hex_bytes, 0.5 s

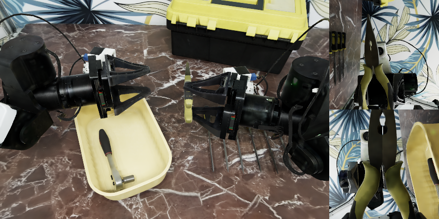R 45 327 284, -94 9 32, 5 99 -15, 58. L -45 310 318, 97 5 25, 3 -100 7, 50. Camera 481, -1 78 63, 100 1 0

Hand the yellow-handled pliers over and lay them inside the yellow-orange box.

8057FE8037F48007FBD147FE8038067F97FE80C76A
